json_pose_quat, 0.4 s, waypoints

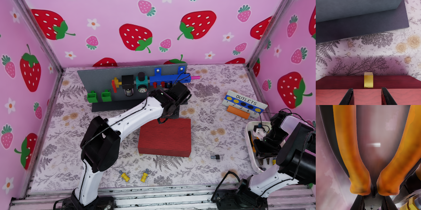R 167 -442 20, -19 2 -98, -4 -100 -1, 23. L 363 -27 118, 43 -5 -90, -13 -99 -1, 35. Camera -90 42 874, 55 -4 -84, -5 -100 1
{"right": {"position": [0.167, -0.442, 0.020], "rotation": [0.006, -0.995, 0.020, 0.096], "gripper": 0.023}, "left": {"position": [0.363, -0.027, 0.118], "rotation": [0.011, 0.973, -0.065, 0.223], "gripper": 0.035}}

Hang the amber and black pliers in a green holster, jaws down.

{"right": {"position": [0.167, -0.442, 0.042], "gripper": 0.000}, "left": {"position": [0.361, -0.036, 0.135], "rotation": [0.081, 0.963, -0.110, 0.231], "gripper": 0.036}}
